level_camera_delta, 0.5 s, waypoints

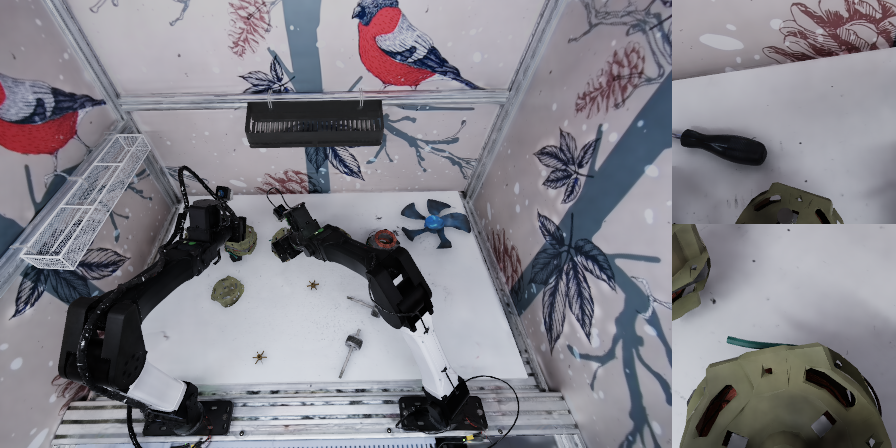R -153 772 576, -47 71 53, 74 -1 67, 93. L -309 680 585, 1 52 86, 99 11 -7, 64. Camera 880, -1 77 64, 100 1 0

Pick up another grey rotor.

R536425466502501502501 L545515458489504501502
